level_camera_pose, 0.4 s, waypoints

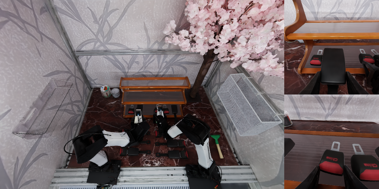R 119 864 512, -7 34 94, 100 0 8, 47. L -32 776 431, 0 31 95, 100 1 0, 46. Camera 905, -1 77 63, 100 1 0
R530716378493534594600500508047 L492694358500531595600501500046

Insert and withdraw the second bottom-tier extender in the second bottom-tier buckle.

R529716379494533594600500507002 L492694358500531595600501500000
